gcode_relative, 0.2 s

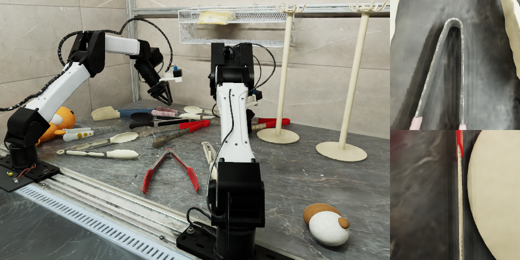R 559 -99 14, 58 -30 -76, -45 -89 0, 4. L 565 246 67, 28 -49 -83, -91 -42 -6, 27. Camera -374 -458 372, 80 49 -34, 53 -85 0

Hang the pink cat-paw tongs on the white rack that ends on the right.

T1 G91 G1 X0.2 Y0.3 Z0.5 A0.0 B0.0 C0.0 S0.0
T2 G91 G1 X0.3 Y-0.2 Z0.3 A0.0 B0.0 C0.0 S26.3
